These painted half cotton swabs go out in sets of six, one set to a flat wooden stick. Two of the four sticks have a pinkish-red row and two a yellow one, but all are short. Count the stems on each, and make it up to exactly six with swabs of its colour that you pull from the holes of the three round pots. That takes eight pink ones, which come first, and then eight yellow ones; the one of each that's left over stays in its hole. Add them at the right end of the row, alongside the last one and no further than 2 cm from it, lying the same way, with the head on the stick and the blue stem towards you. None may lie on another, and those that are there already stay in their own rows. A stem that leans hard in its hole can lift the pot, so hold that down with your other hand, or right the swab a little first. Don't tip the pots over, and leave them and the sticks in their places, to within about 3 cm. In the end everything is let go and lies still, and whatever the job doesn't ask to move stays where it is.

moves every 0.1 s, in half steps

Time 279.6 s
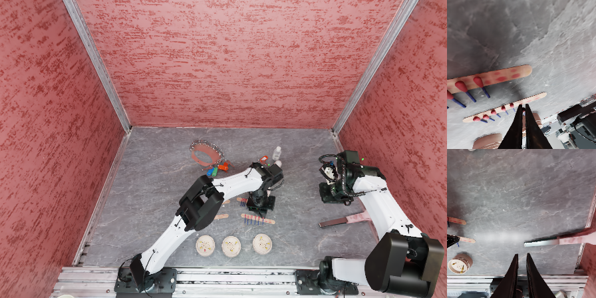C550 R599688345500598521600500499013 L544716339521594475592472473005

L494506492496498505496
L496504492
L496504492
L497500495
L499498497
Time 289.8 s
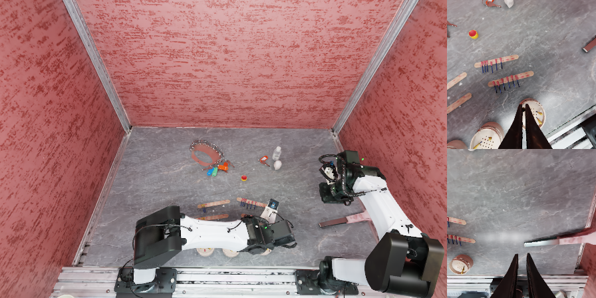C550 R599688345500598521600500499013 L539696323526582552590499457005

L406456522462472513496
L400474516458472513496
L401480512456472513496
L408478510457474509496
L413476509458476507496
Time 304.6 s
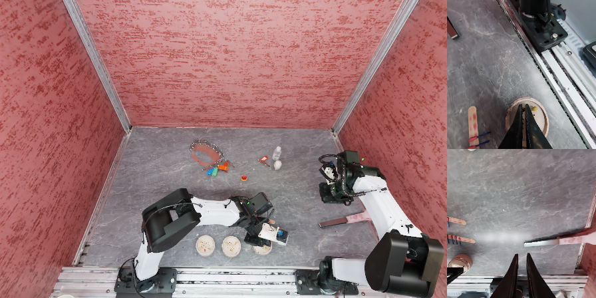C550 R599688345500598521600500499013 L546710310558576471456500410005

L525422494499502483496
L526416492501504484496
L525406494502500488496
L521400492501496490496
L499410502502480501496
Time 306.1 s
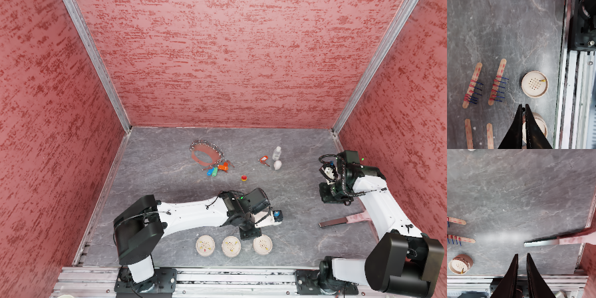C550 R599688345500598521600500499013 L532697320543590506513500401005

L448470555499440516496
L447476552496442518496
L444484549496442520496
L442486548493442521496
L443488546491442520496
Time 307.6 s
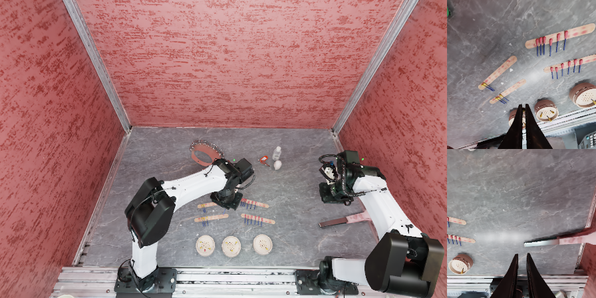C550 R599688345500598521600500499013 L506698342503600505589500454005

L441498520472448510496
L441498519472448510496
L440498516470448507496
L442498515471448505496
L445502513469448505496
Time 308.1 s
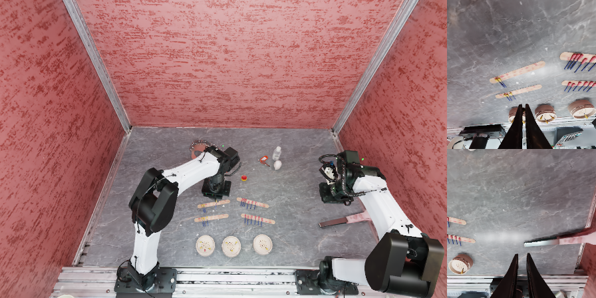C550 R599688345500598521600500499013 L495700350499600490599499488005

L448504512470448503496
L452508512468448500496
L453512508468448500496
L463524503471454499496
L474532496475462498496
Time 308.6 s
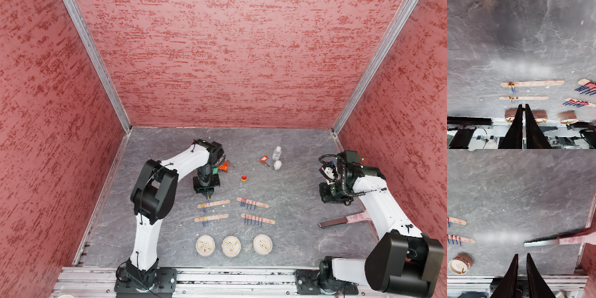C550 R599688345500598521600500499013 L487706355505597477598500519005

L484526491480474498496
L492528487486484498496
L492528485487490500496
L492530485489492501496
L492520487489494501496
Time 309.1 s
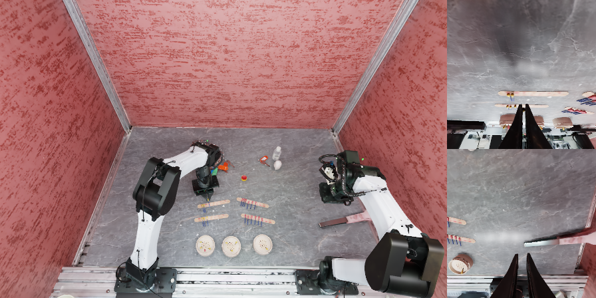C550 R599688345500598521600500499013 L486712356508596474597499525005

L490518486491494501496
L490514486491496501496
L490516484491496503496
L490514484489496503496
L489516482489496503496
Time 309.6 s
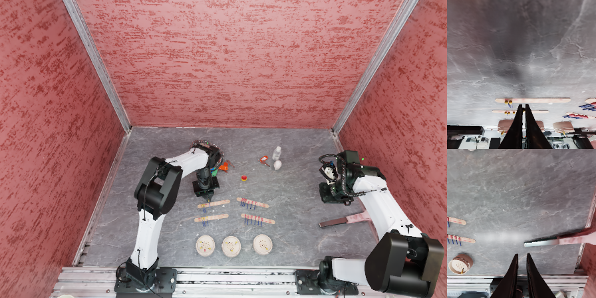C550 R599688345500598521600500499013 L487715356508596475597498526005

L489516482489496503496
L487512481491496503496
L489506482491496503496
L489502482491496503496
L489500482489496503496
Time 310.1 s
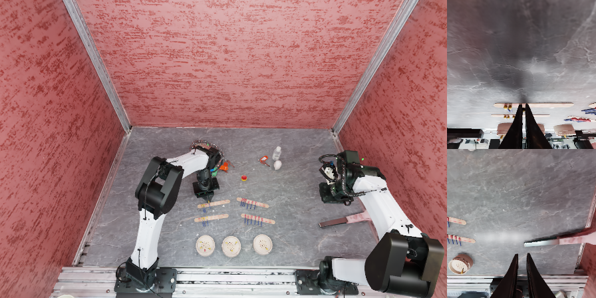C550 R599688345500598521600500499013 L487717356508596475597498526005

L489500482489496503496
L489500482489496503496
L489500482489496503496
L489498484491498503496
L492498487493498502496
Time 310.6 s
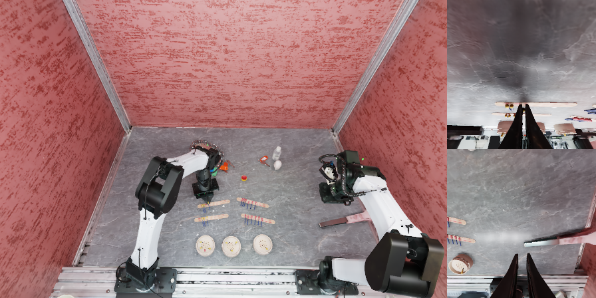C550 R599688345500598521600500499013 L486717355508596472596500527005

L494498492
L497500495
hold
hold
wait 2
L499500502502500501514
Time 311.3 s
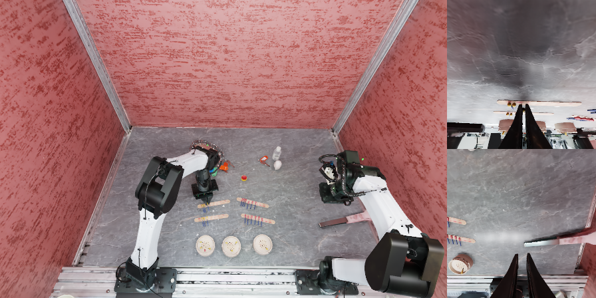C550 R599688345500598521600500499013 L485717354508595470596501527006

L499500502502500501505
hold
hold
L503474509505500497500
L506452515510500495500
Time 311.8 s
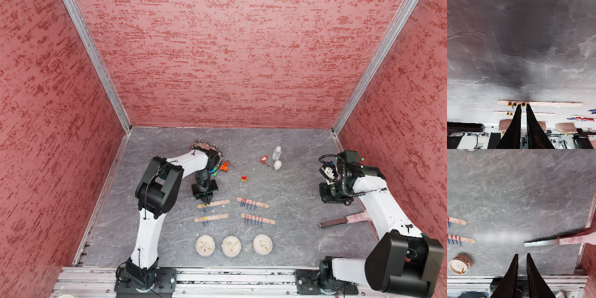C550 R599688345500598521600500499013 L485717353507595470596501527008

L511440510513514498500
L516430508517528499500
L523428501521544501506
L528432492523554501506
L527442482520560502500
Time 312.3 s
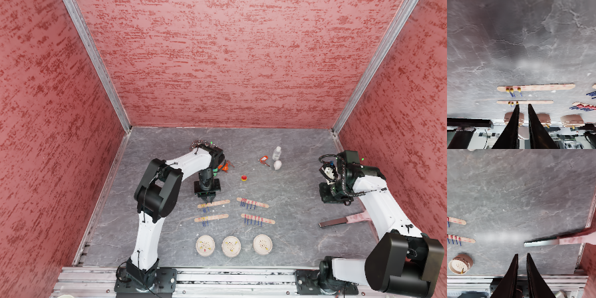C550 R599688345500598521600500499013 L488710351502596473599501512013

L523450480520562502500
L524456485523562499500
L527458488524562497500
L530462487524562497500
L531466489525562495500
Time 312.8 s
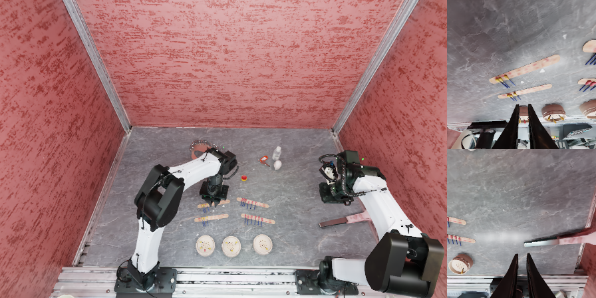C550 R599688345500598521600500499013 L493705346494598482597502477013

L532468487525562495500
L533468490525562494500
L537466491524562491500
L539468492525562489500
L540468492525562489500
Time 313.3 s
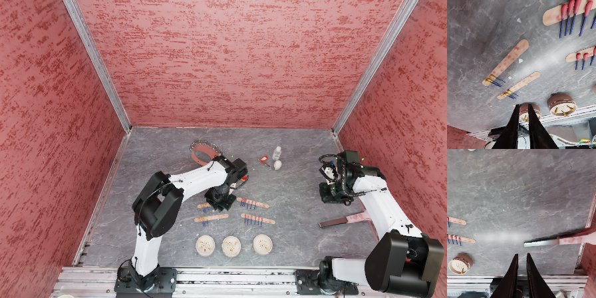C550 R599688345500598521600500499013 L498703340491599492584503445013

L540470492525562487500
L544468494524562485500
L545468492524562485500
L547468492523562482500
L547470490523562482500
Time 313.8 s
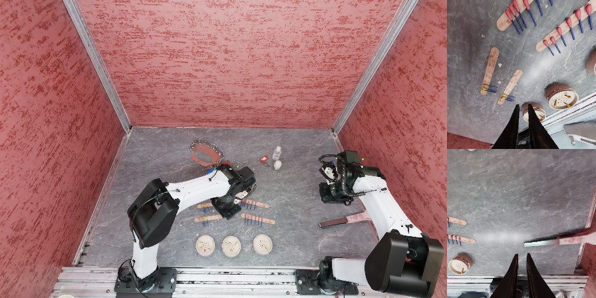C550 R599688345500598521600500499013 L504701335495600500560503420013

L550470489520564479500
L555470487518564478500
L558468485516564476500
L558468483516564476500
L557468481515564473500
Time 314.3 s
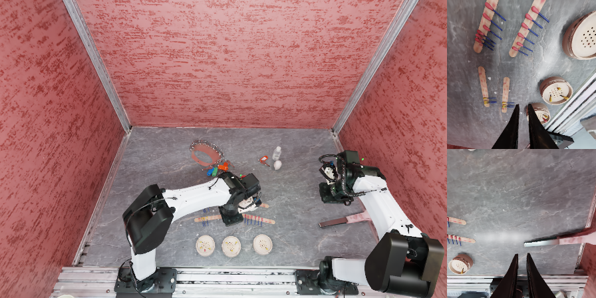C550 R599688345500598521600500499013 L509700330503600504530503405013

L559468481515564473500
L559468480513564473500
L562468478512564470500
L562468478510564470500
L563466476510564470500
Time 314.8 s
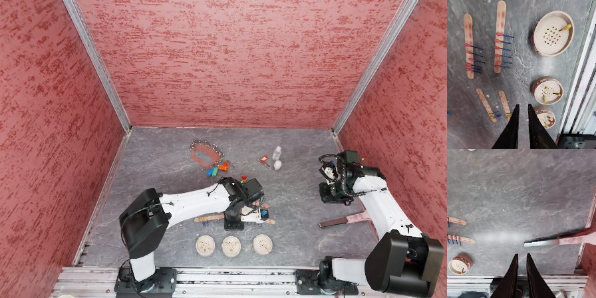C550 R599688345500598521600500499013 L515699324512599502496503400013

L570466479508566469500
L575470478507566471500
L575470476506566470500
L577472477504566470500
L574474474501566471500
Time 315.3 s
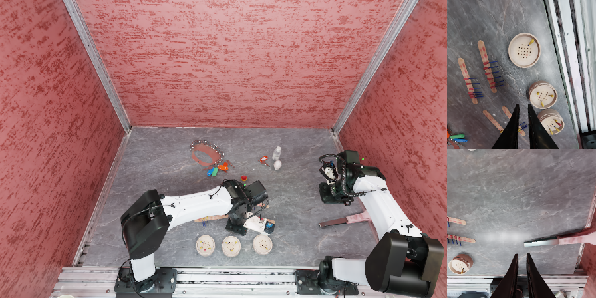C550 R599688345500598521600500499013 L520698320520598495466502406013

L566476471498566474500
L567476469498566474500
L566474467496568473500
L564474464496566473500
L562474464494566475500
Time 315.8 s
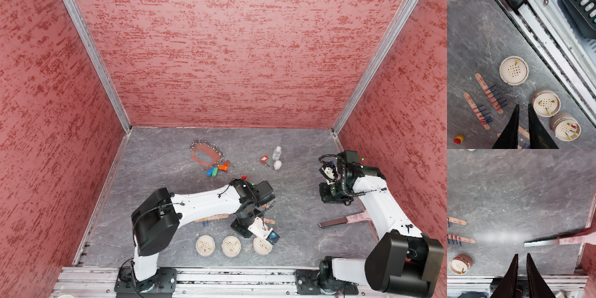C550 R599688345500598521600500499013 L527698315524596483436502423013

L561476463492566474500
L561476463491566476500
L556480459489566477500
L554480457489564477500
L552482456488558479500
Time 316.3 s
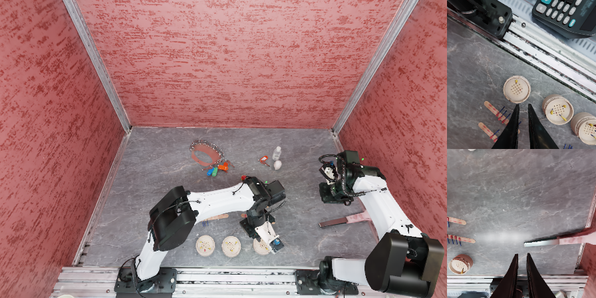C550 R599688345500598521600500499013 L535697311522592469414503449013

L548486457489552482500
L538498466492536485500
L530506474494524485500
L523510482496516488500
L523510487496512488500
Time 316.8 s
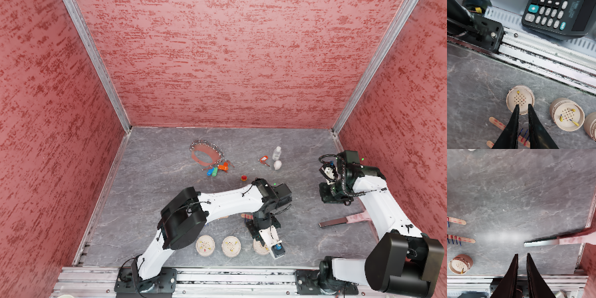C550 R599688345500598521600500499013 L539699307519590462407504464013

L523514489497510489500
L523516489497508489500
L523516489497508489500
L525516489497506489500
L524512491497506489500
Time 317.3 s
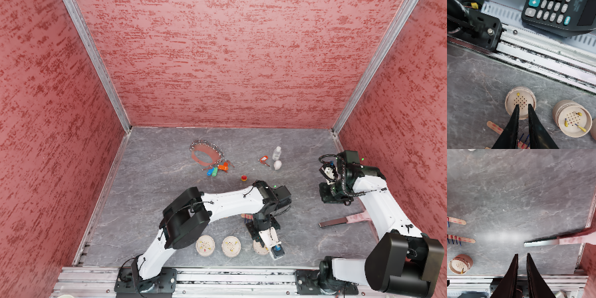C550 R599688345500598521600500499013 L540703307518590461406504465013

L523506489497506489500
L523502489497506489500
L523498489497506489500
L521498488497506491500
L521498488497506491500
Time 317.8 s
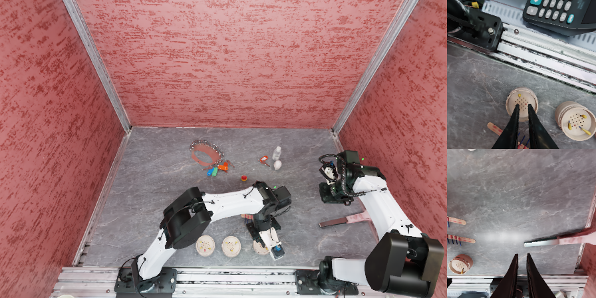C550 R599688345500598521600500499013 L541704307520590461406505465013

L518498489497506491500
L513496492498506493500
L509496497500504494500
L504496499
L504498501
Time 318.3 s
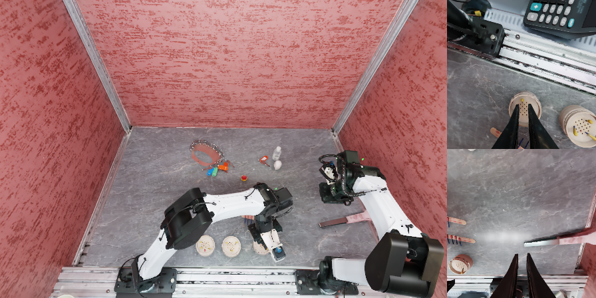C550 R599688345500598521600500499013 L542704306521589459406508467013

hold
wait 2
L499508502
L501516503
L501526504
L499534504
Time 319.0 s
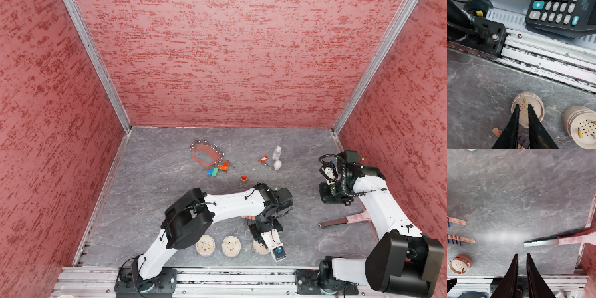C550 R599688345500598521600500499013 L543705306523589460406509468013

L496532501
L497528501
L497524501
L497526501
L496524501
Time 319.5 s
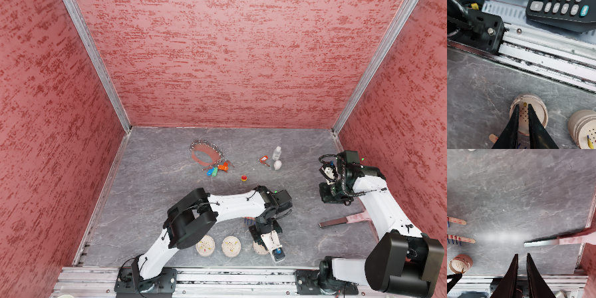C550 R599688345500598521600500499013 L544709306523589460406509468013

L496524501
L496524501
L494520500
L494516500
L494512500
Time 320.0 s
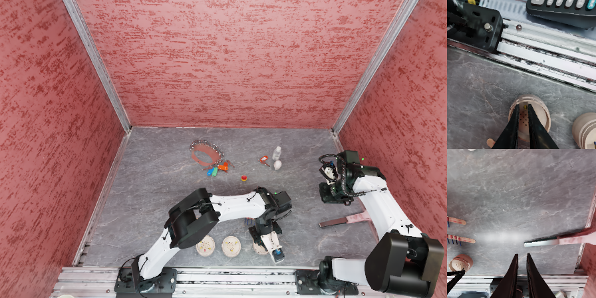C550 R599688345500598521600500499013 L544711306523589460406509468013

L494510500
L494510500
L494510500
L494510500
L494508500
L496504501
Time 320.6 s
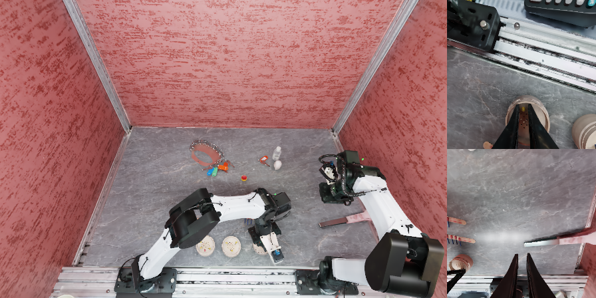C550 R599688345500598521600500499013 L543712306522589459406508468013

hold
hold
hold
L499498502499500502487
L499498502499500502487
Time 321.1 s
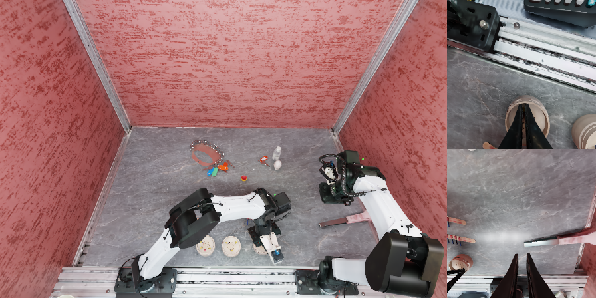C550 R599688345500598521600500499013 L543712306522589459406508468005

hold
hold
L502498501
hold
L503490505487498496496
L503482509474498489496
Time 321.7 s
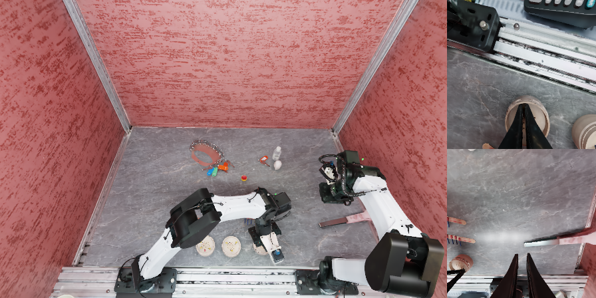C550 R599688345500598521600500499013 L543712306521588457406507468005

L504478506465498486496
L503476503459498484496
L504462493469500486496
L509448484480502485496
L512438477489502488496
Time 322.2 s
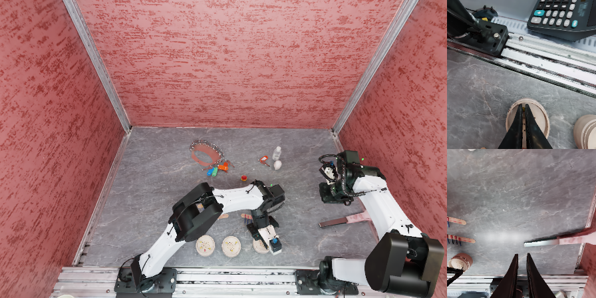C550 R599688345500598521600500499013 L543710307527578443407506465005

L513434473493502489496
L511432474497500491496
L511430474499500491496
L508426475503496492496
L507428479504490493496
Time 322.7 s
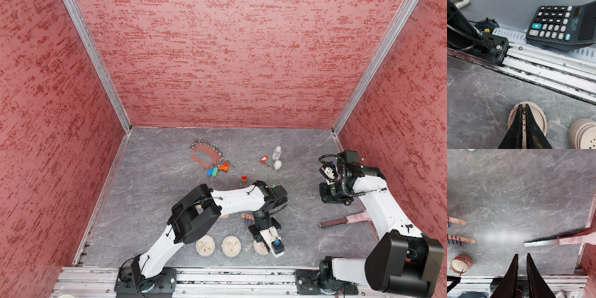C550 R599688345500598521600500499013 L544706304526577441406506466005

L499424489508474496496
L491428497511458499496
L481440519514448502496
L481450540516442501496
L481464551518438504496
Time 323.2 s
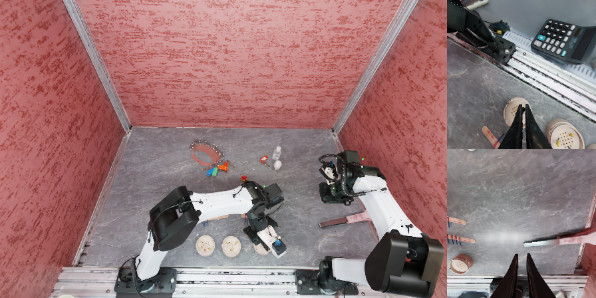C550 R599688345500598521600500499013 L540696303536580452416505446005

L476474553517436506496
L477478558517434506496
L476476560518434504496
L478476560518434504496
L476476561518434504496
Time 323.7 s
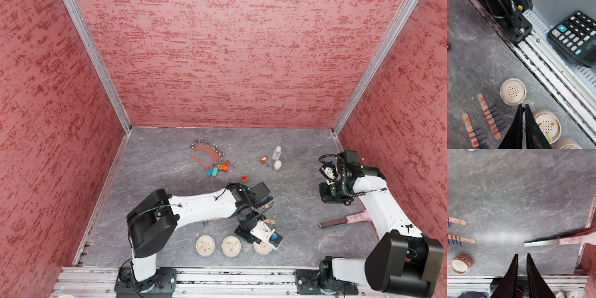C550 R599688345500598521600500499013 L534696309541586471439503421005

L476476561517434506496
L474478561517434506496
L468480559514434509496
L461484555513434511496
L458484556511434510496
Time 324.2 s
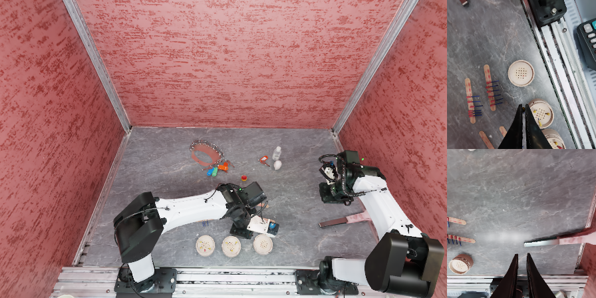C550 R599688345500598521600500499013 L528696316539591489469502405005

L457484555511432512496
L462476557511432510496
L467470561512432508496
L466478558510432509496
L464486560509434511496
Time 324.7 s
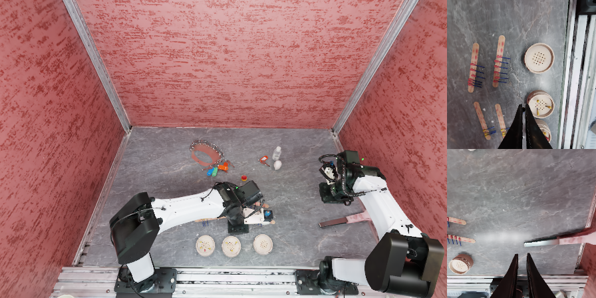C550 R599688345500598521600500499013 L521697322529596502503501400005

L465484560507434511496
L465484560507434511496
L464486558504434512496
L461490555504434514496
L459492554502434513496
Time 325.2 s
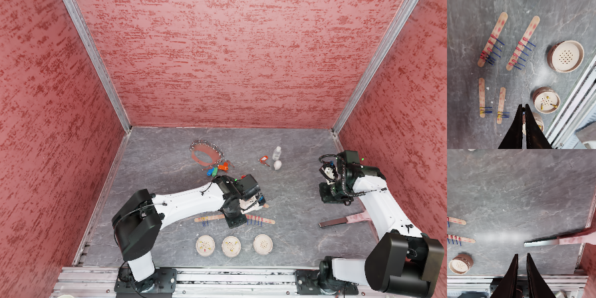C550 R599688345500598521600500499013 L515697329518598508538501407005

L458492551502434513496
L458492551502434513496
L456492551500434513496
L457492549498436512496
L455494546498436512496
